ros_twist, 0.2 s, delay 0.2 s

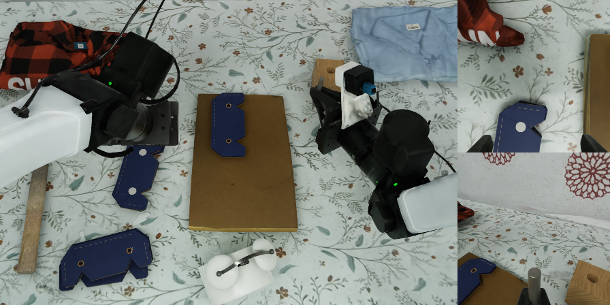R 427 -157 117, 88 47 -13, 47 -88 -1, 7. L 380 127 91, 47 -2 -88, 0 -100 2, 74. Camera 3 -1 696, 48 -1 -88, 0 -100 1

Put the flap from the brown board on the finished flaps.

right_twist: {linear: {x: 0.000, y: 0.000, z: 0.000}, angular: {x: 0.00, y: 0.00, z: 0.00}}
right_gripper: {position: 0.000}
left_twist: {linear: {x: 0.115, y: -0.259, z: 0.005}, angular: {x: -0.07, y: 0.05, z: -0.11}}
left_gripper: {position: 0.088}
